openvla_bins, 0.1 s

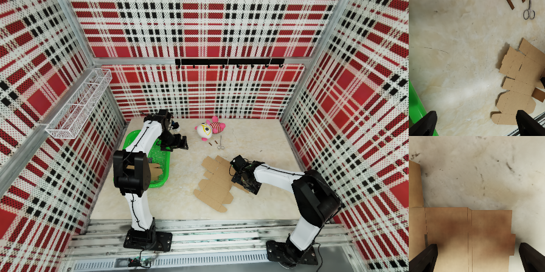R 220 259 894, 14 45 88, 84 42 -34, 86. L -134 66 876, 37 51 77, 92 -13 -36, 87. Camera 855, 2 -66 -75

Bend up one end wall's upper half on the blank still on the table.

125 128 126 128 127 129 220 128 128 128 128 128 128 255
